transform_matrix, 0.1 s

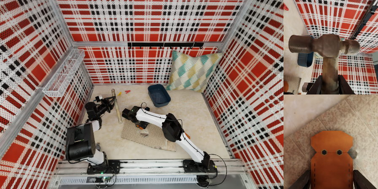R 305 49 30, 31 -32 -90, -62 -78 6, 64. L 394 259 220, 77 -63 -3, 6 2 100, 22. Camera -123 75 884, 64 -1 -76, -1 -100 1
right matrix: 0.722 -0.619 0.310 0.305 -0.535 -0.783 -0.318 0.049 0.440 0.064 -0.896 0.030; gripper: 0.064
left matrix: 0.633 0.061 0.772 0.394 0.772 0.020 -0.635 0.259 -0.054 0.998 -0.034 0.220; gripper: 0.022

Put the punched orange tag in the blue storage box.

right matrix: 0.746 -0.567 0.350 0.322 -0.494 -0.823 -0.282 0.037 0.448 0.038 -0.893 0.081; gripper: 0.059
left matrix: 0.633 0.059 0.772 0.394 0.772 0.020 -0.635 0.259 -0.053 0.998 -0.033 0.220; gripper: 0.000
